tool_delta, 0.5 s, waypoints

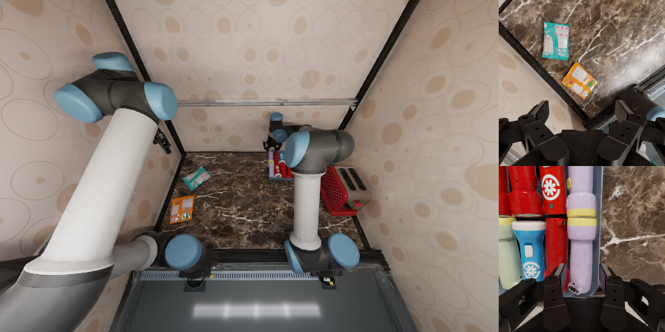R 165 800 808, 0 100 -1, -100 0 6, 42. L -343 416 444, 0 100 0, 77 0 -64, 85. Camera 884, 0 77 64, 100 0 0

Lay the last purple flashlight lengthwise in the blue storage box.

R498500488500499500543 L500500500
